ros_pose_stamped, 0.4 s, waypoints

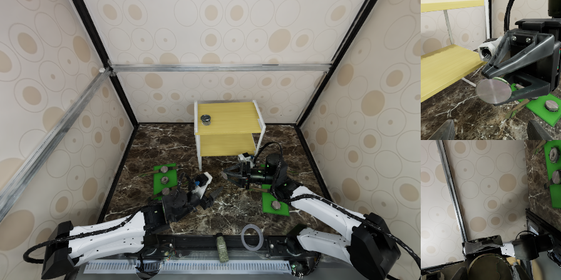R 215 -18 259, 14 98 -13, -15 -11 -98, 39. L 178 33 258, 66 -74 -13, -75 -66 -2, 63. Camera -119 53 876, 64 0 -77, 0 -100 1
right_pose: {position: {x: 0.2148, y: -0.0175, z: 0.2590}, orientation: {x: -0.744, y: 0.102, z: 0.000, w: 0.661}}
right_gripper: {position: 0.0388}
left_pose: {position: {x: 0.1780, y: 0.0331, z: 0.2580}, orientation: {x: 0.682, y: -0.317, z: 0.605, w: 0.263}}
left_gripper: {position: 0.0629}

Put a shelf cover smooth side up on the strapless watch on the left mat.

right_pose: {position: {x: 0.2076, y: -0.0130, z: 0.2956}, orientation: {x: -0.710, y: 0.044, z: -0.027, w: 0.702}}
right_gripper: {position: 0.0352}
left_pose: {position: {x: 0.1780, y: 0.0307, z: 0.2943}, orientation: {x: 0.650, y: -0.296, z: 0.636, w: 0.290}}
left_gripper: {position: 0.0625}
